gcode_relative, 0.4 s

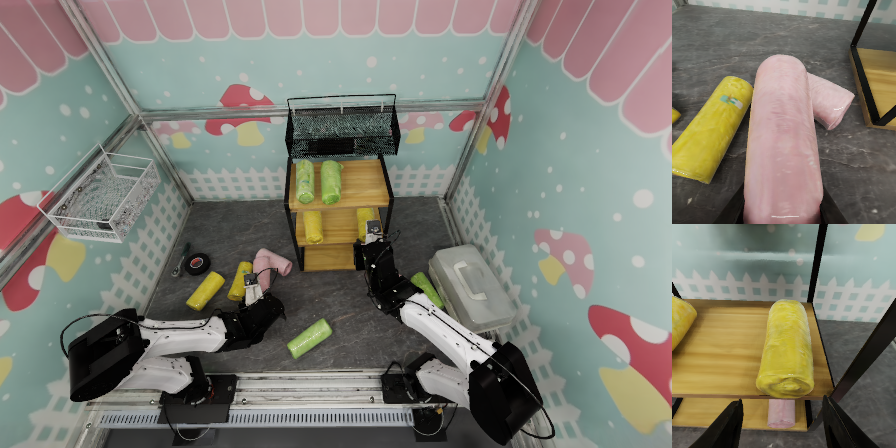R 345 -179 224, 94 7 -34, 9 -100 2, 59. L 258 159 73, 86 13 -49, 17 -99 3, 39. Camera -143 -94 893, 64 1 -77, 0 -100 -2

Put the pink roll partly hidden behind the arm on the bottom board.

T1 G91 G1 X-20.0 Y-19.5 Z-19.7 A-0.5 B4.5 C0.9 S79.5
T2 G91 G1 X-7.9 Y-25.5 Z15.1 A0.5 B-0.3 C-0.3 S0.0
